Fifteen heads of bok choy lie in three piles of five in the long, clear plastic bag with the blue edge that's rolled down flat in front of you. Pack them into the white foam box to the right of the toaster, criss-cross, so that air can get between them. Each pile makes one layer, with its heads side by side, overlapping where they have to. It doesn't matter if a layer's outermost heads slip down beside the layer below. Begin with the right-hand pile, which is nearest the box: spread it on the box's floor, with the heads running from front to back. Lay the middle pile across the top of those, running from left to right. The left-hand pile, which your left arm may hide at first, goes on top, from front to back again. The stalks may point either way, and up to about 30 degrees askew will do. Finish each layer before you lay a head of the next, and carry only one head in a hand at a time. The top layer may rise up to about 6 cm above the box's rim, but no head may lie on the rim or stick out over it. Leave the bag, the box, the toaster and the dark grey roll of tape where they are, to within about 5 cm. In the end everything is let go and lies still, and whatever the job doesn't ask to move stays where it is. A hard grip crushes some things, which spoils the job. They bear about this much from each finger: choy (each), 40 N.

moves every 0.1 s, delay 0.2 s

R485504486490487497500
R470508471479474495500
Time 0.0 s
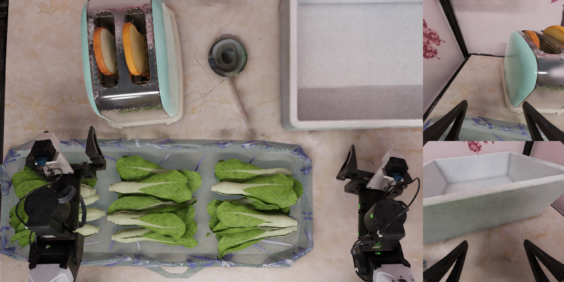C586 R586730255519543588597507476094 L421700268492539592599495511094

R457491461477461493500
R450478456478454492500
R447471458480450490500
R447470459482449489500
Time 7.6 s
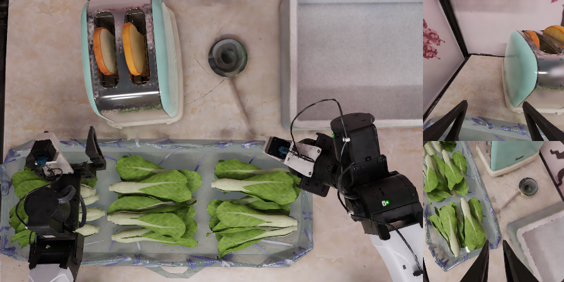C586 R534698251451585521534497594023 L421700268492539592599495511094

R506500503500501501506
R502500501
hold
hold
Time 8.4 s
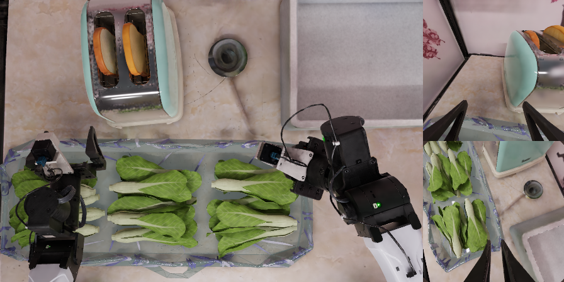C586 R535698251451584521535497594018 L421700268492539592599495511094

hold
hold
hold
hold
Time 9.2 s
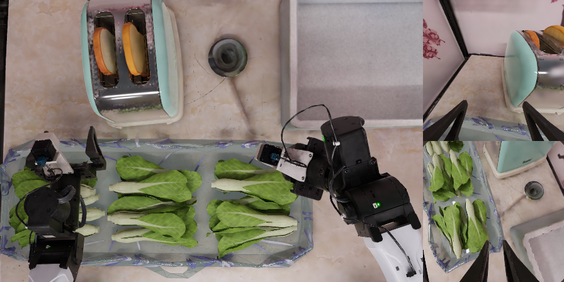C586 R535701250450584519533498594028 L421700268492539592599495511094

R475548475502484500517
R474548479502486501512
R473544489502491501506
R471543496502494501500
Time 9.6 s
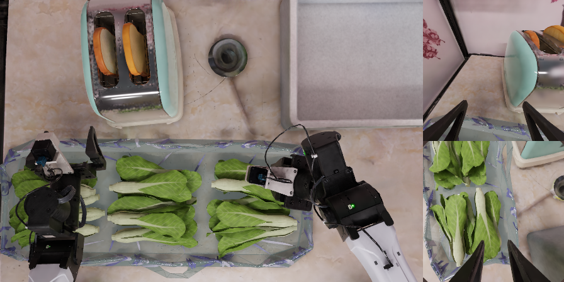C586 R530717240450586509519501598045 L421700268492539592599495511094

R473542502501497501500
R476544502499499500500
R483537502498500499500
R485537502498500497500
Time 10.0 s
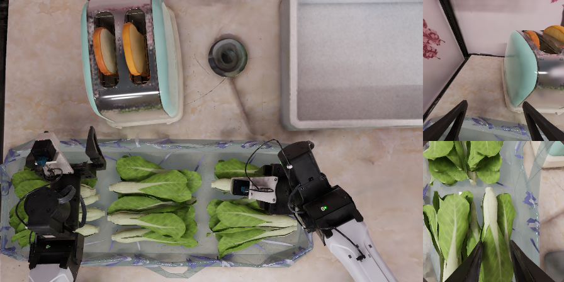C586 R523727237447585506512500599046 L421700268492539592599495511094

R491536503499501496500
R496534503499502496500
R501526503500502496495
R502523503500502496495
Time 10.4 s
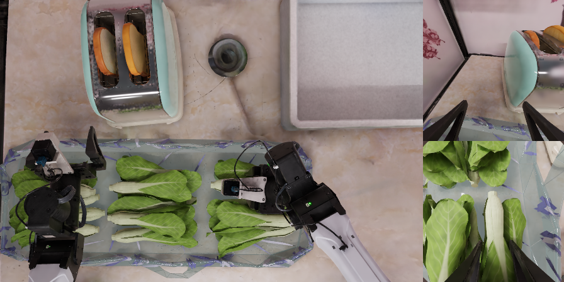C586 R519734236447584504510502599046 L421700268492539592599495511094

R502523503499502496491
R503523502499502496491
R503523500498502495491
R504524497496502495491
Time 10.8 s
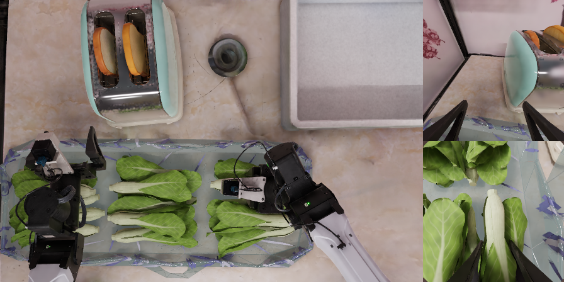C586 R519734237446584505511501599040 L421700268492539592599495511094

R506516494495501494491
R508509490493501493491
R508491489493501493495
R509474488492501492495
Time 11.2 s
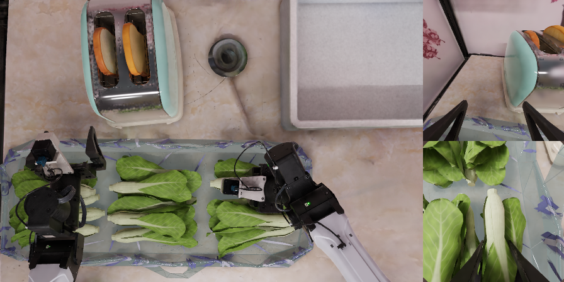C586 R519734237446584506511501599038 L421700268492539592599495511094

R504459496496501495495
R499447505502501499506
R498461504503501499500
R501480499
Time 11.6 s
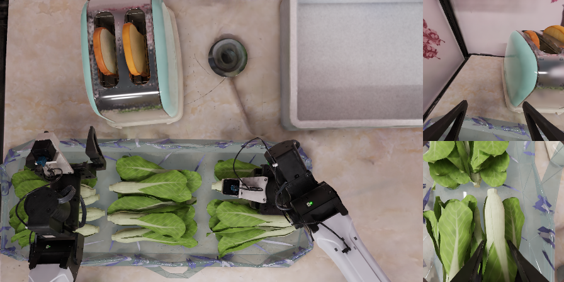C586 R520724237448586503512503599038 L421700268492539592599495511094

R503497495498501497500
R503502496498501497500
R501501499499501497500
hold
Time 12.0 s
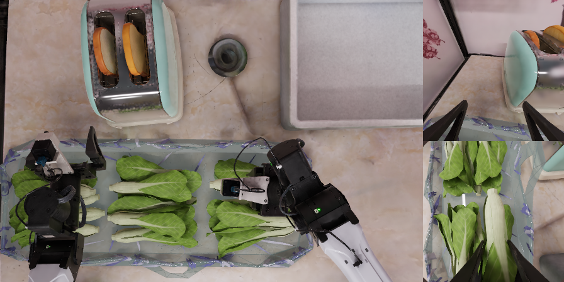C586 R520718237448585505512502599038 L421700268492539592599495511094

hold
hold
R498499501
hold
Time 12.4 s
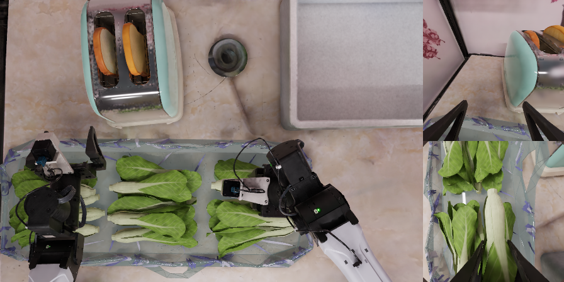C586 R520719237450586504512502599038 L421700268492539592599495511094

hold
hold
hold
R507487500497501499500
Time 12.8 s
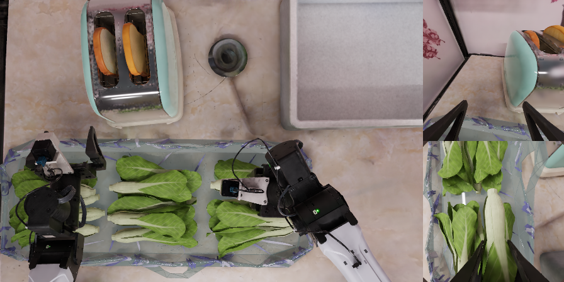C586 R520718237450587505513502599038 L421700268492539592599495511094

R515473499495503498500
R526457513497509499500
R535452523499514500500
R548458538501522502500
R555466546503528503500
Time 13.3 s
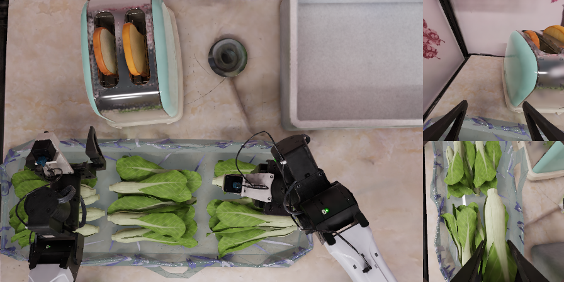C586 R524706242450586508519502598038 L421700268492539592599495511094

R564482553504533503500
R569492559504537503500
R572497563505539503500
R572499567506540503500
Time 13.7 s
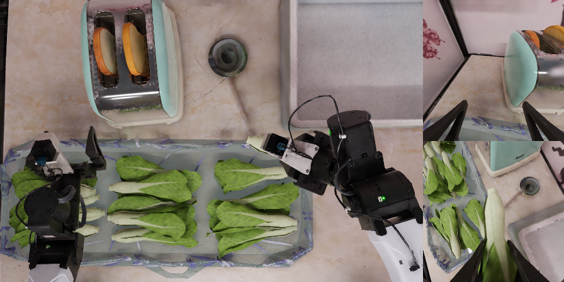C586 R542698257454584527550499587038 L421700268492539592599495511094

R573501568506540503500
R574502568505540503500
R575501567506540503500
R576501566506541503500
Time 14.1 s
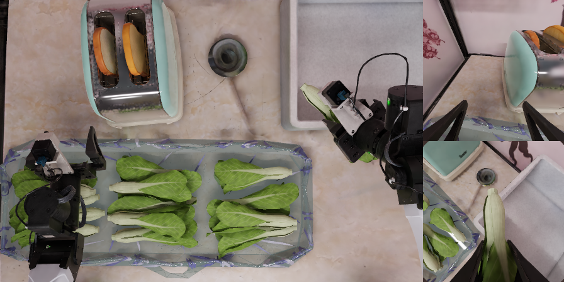C586 R563698276467582546580498560038 L421700268492539592599495511094

R576503563505540503500
R576503563505540502500
R569511556504535502500
R561519548502530501500
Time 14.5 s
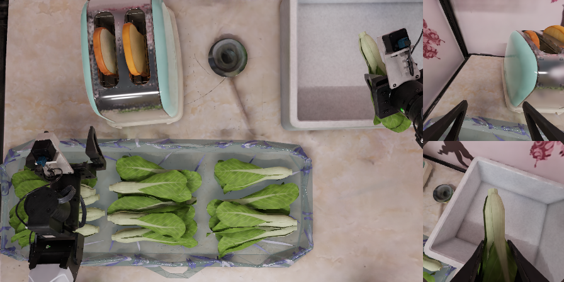C586 R584698296486579559597499524038 L421700268492539592599495511094

R544537532498521501500
R531550523495515501500
R518564512492508501500
R513568509492504501500
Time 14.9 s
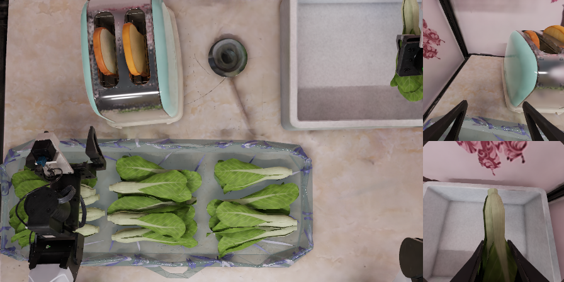C586 R596705309500579561600500501038 L421700268492539592599495511094

R511565507493503500500
R510562506494502500500
R510554505496502500500
R510547503497502499500
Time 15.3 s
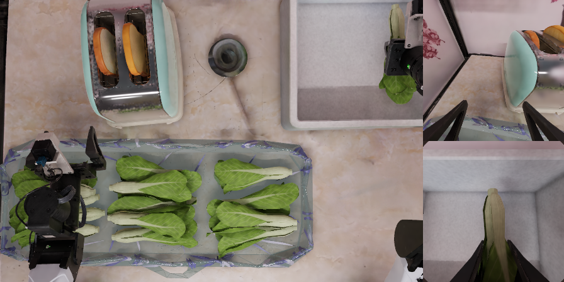C586 R597723310499585553600502499038 L421700268492539592599495511094

R509533502
R509523502
R509515502501502499519
R509510502500502499519
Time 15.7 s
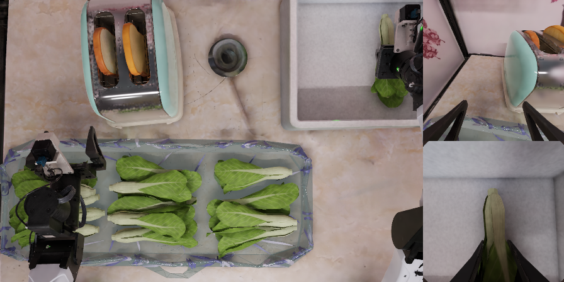C586 R597733309499587549600502498038 L421700268492539592599495511094

R509505502500502499512
R508505500
R508497497
R507488494497501499500
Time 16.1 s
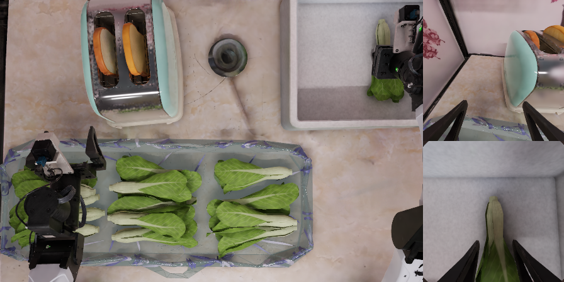C586 R597733310499587550600502498056 L421700268492539592599495511094

R508468497501501499500
R508451501505501498500
R506444500509499498500
R504434499512498497500
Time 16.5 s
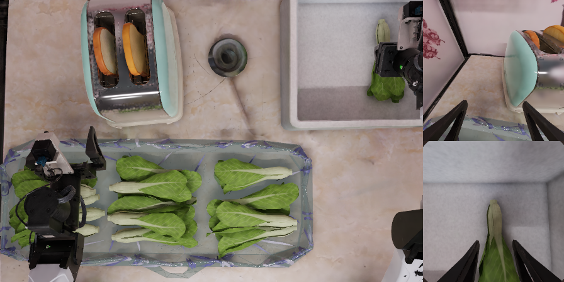C586 R597726310499586551600502498056 L421700268492539592599495511094

R496431489513491496500
R487436478512484496500
R473457458506475497500
R464473448503469497500
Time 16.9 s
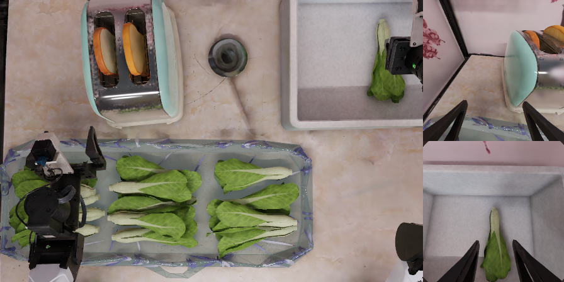C586 R595709307498582557600501503056 L421700268492539592599495511094

R456486436500464497500
R451492431498461498500
R447492429498460498500
R446493426497459498500
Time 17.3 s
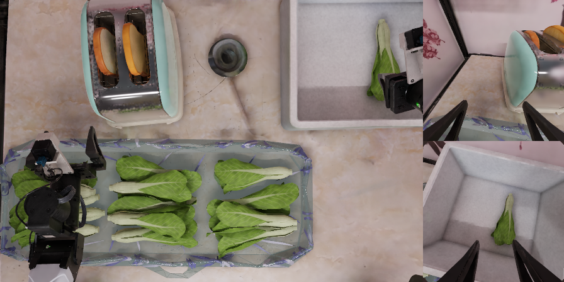C586 R586704286482584551595500532056 L421700268492539592599495511094

R447496424497460499500
R448500423497460499500
R449505423498461500500
R449508423499461500500
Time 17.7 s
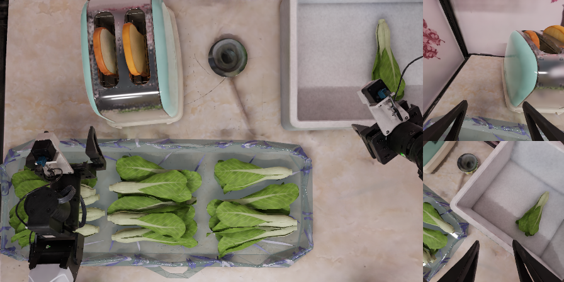C586 R572701263467586539576501565056 L421700268492539592599495511094

R449512423500462501500
R450514423500462501500
R453515426500464502500
R455516429500466502500
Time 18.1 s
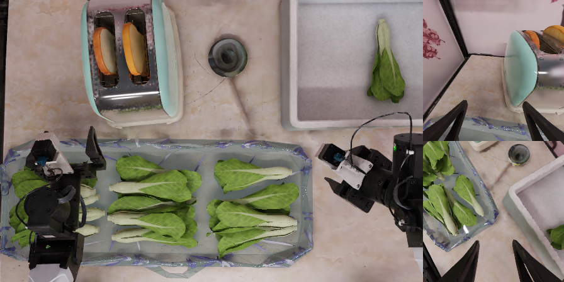C586 R557703240456587522547501588056 L421700268492539592599495511094

R463515438499472502500
R468514446499476502500
R482509466499485502500
R491506481498492501500
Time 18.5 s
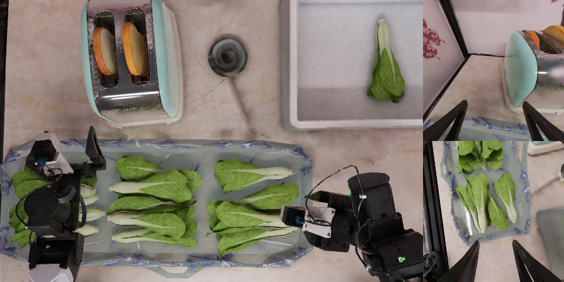C586 R545707221451587508517501599056 L421700268492539592599495511094

R498504491498497501500
R500504493
R500504493
R500504493
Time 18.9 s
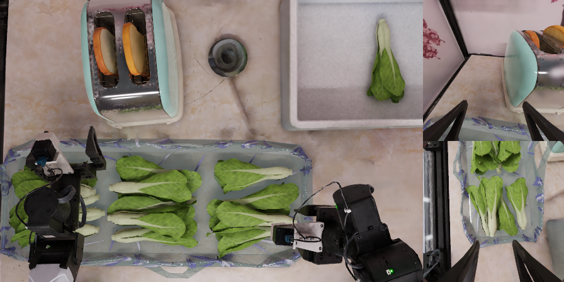C586 R543707218451587505511501599056 L421700268492539592599495511094

R500504493
R500503495
R500501497
hold
hold
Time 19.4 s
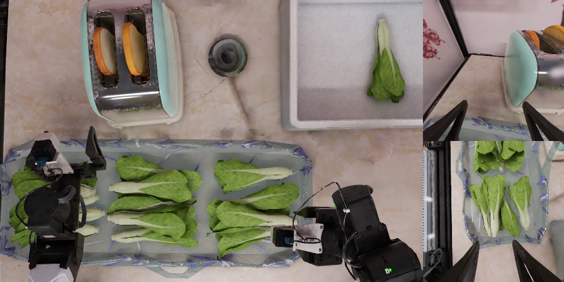C586 R543709216450587503510503599056 L421700268492539592599495511094

hold
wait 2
R493510508503501501495
R485520516507503503495
R477534518507503503491
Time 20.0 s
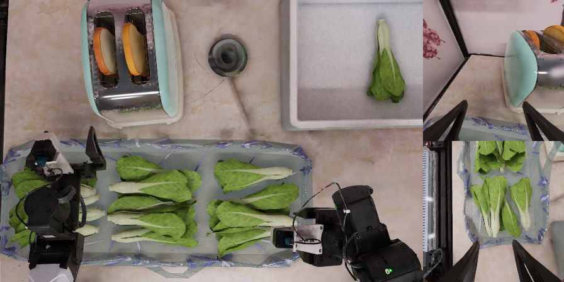C586 R543709216450586503510503600055 L421700268492539592599495511094

R471541520507504503494
R470542520505504502500
R472543518504504501500
R477536517504504500500
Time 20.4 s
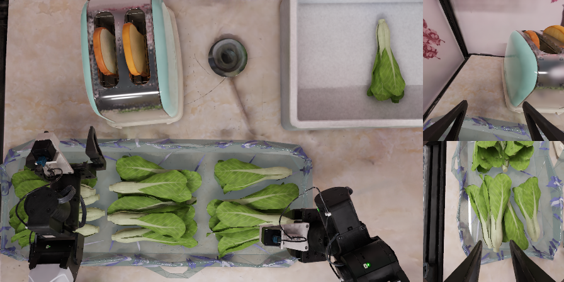C586 R536722216448585503509502600047 L421700268492539592599495511094

R480531515504503499500
R485525514503503499500
R488522511503502499500
R493517509502502499500
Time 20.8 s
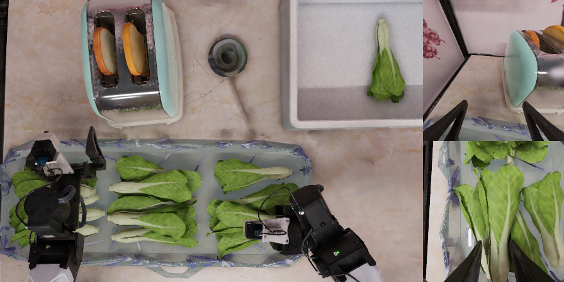C586 R530732216448585502508503600047 L421700268492539592599495511094

R494517507
R495519507502501499495
R495520506502501498495
R495520505501501498491
